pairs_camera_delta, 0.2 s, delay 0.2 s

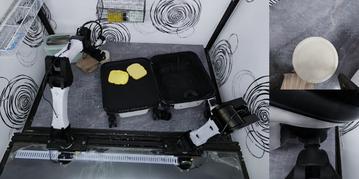R 449 104 944, -2 -53 85, 92 -34 -19, 42. L -238 -233 1073, 31 9 95, 79 53 -31, 91. Camera 894, 2 -51 -86

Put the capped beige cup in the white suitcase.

R: position x=-6 y=+1 z=+1 rotation rx=+0.0 ry=-1.1 rz=-0.1 grip=-6 | L: position x=+12 y=+3 z=+27 rotation rx=-0.1 ry=-0.1 rz=+0.3 grip=+1
